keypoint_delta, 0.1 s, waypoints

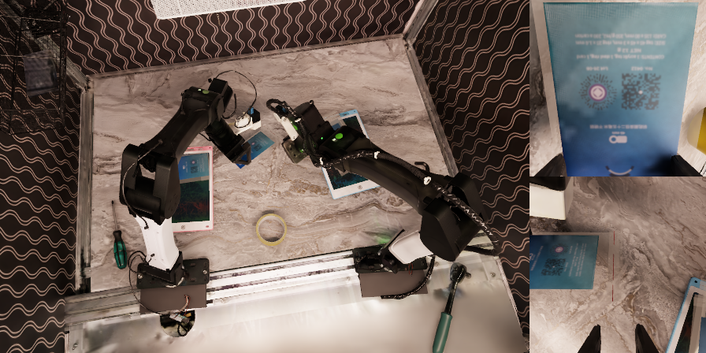R 59 792 359, -35 83 44, 78 -1 63, 26. L -85 841 338, 39 90 -21, 58 -42 -70, 75. Camera 918, -1 95 31, 100 2 0

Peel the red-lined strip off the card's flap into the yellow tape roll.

R495508507503502500495502494 L501499499490507510505495492
